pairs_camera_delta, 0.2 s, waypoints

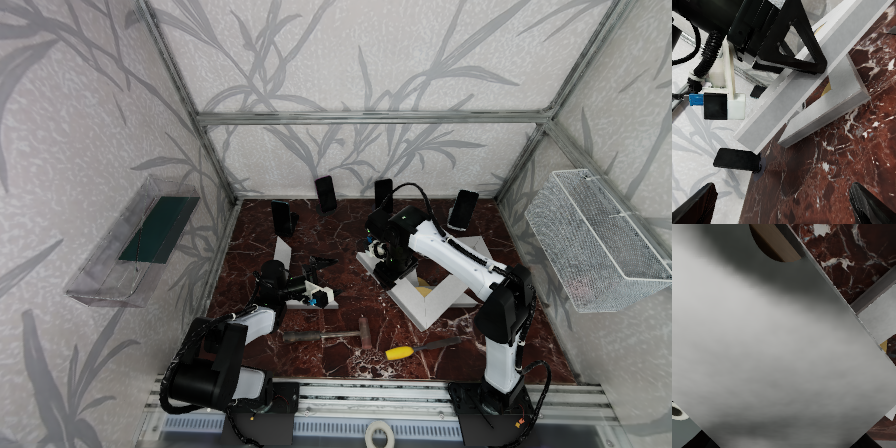R 163 163 790, 3 68 73, 77 -48 42, 59. L 0 153 796, 94 -20 28, 13 96 24, 91. Camera 892, -3 -62 -79

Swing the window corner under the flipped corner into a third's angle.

R: position x=-9 y=+0 z=+28 rotation rx=-2.1 ry=+14.2 rz=+18.3 grip=-15 | L: position x=+26 y=+5 z=-27 rotation rx=+17.2 ry=+10.3 rz=+9.3
